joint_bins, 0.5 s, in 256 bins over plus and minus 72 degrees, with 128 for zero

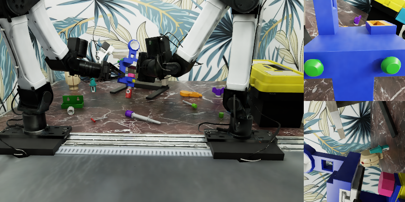R joints 65 90 30 50 37 107, 265 14 175, 88 46 -15, -22 12 -97, 0. L joints -19 78 20 38 43 -5, 273 87 139, 41 -87 -27, -81 -48 34, 26. Camera -658 -73 354, 95 4 -32, 4 -100 0

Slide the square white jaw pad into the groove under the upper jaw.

128 128 128 128 128 128 0 128 128 128 128 128 128 0
